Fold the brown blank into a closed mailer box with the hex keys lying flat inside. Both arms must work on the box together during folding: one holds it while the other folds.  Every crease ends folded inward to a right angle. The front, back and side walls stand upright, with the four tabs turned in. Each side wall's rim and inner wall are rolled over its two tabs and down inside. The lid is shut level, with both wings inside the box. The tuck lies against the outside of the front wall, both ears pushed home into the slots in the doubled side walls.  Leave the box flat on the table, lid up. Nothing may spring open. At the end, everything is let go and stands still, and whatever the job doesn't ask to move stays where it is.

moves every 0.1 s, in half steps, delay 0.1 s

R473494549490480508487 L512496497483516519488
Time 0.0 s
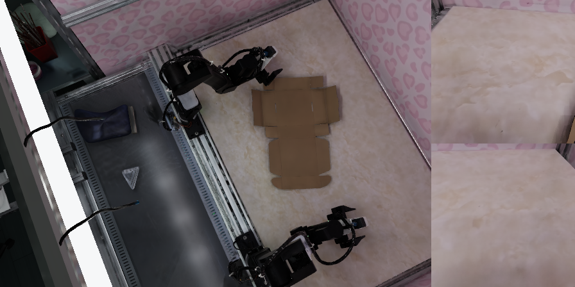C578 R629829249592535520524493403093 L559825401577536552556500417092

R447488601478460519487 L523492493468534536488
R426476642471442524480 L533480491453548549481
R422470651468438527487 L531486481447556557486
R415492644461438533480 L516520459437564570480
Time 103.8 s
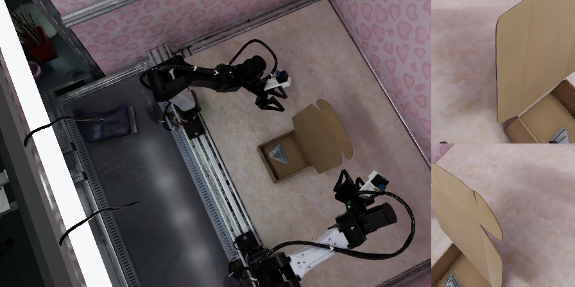C578 R611790287513549586585539465061 L565814353584535459473462412062

R500506500
R498506499
R498506499
R500506500
R500506500
R501506498
R501504498
R501504498
R501504498
R501504498
R501504498
R501504498
R501504498
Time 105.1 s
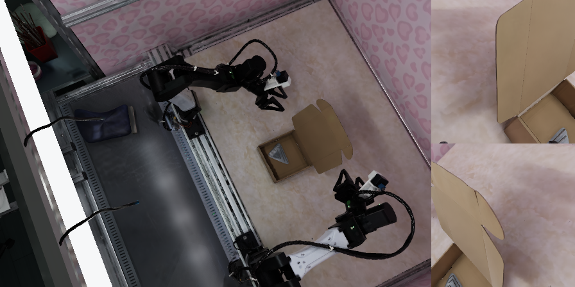C578 R611791287512549586585539466061 L565814353584535459473462412062

R506512529506492501500 L537510477496512494500
R508524559513480500500 L573522456492526490500
R513530583514480498500 L589524444492524488500
R514526590514486498500 L585504449495514482500
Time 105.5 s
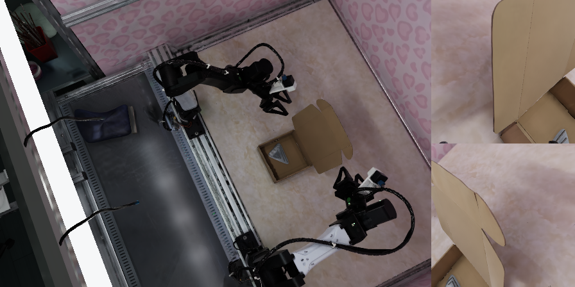C578 R612796293507549587586541471061 L573822348578537450466457416062

R511504582511494494496 L570478457500504480495
R513492572510500492500 L562474469502494481495
R513486548506508492480 L541480483505486489480
R509488528501514492482 L519486491507480494482
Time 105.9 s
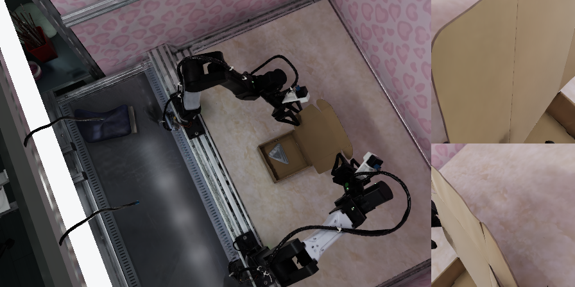C578 R611797304503546589588541476049 L581821339578532446460460418049

R504490515496520494474 L507486499508474497474
R499488508493524492483 L501482498510470498482
R494484504493526490478 L494482499511468501477
R494484499492528490486 L491490500512468503486
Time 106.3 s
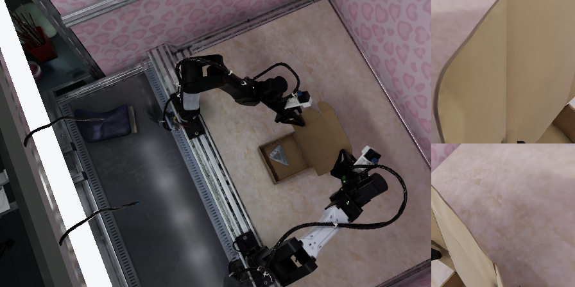C578 R610796307512549586587538467016 L583818336583533455467465413016

R500492496494522493490 L491502511508472506490
R505498494497516497500 L492512518506480507500
R505504494498510499500 L492512518502486505500
R502504495 L490510513500490504500
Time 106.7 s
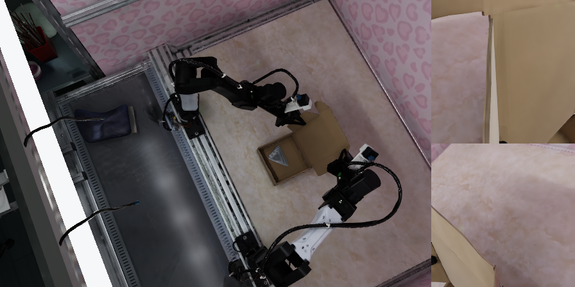C578 R610795307520551583584534459002 L583817336585536463474467409002

R500502496 L491506511501492503500
L491506511501492503500
R496498498497510497496 L492506507505484504496
R498498499492520494500 L494506504510474507500
